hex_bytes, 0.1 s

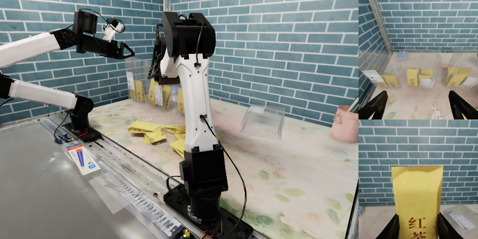R 66 104 883, 70 -10 71, 71 -1 -70, 50. L -226 86 933, 65 27 71, 74 0 -68, 88. Camera 377, 0 39 92, 100 0 0

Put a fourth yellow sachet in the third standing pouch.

8068127FF7E780380D93B8008008008008008000A9
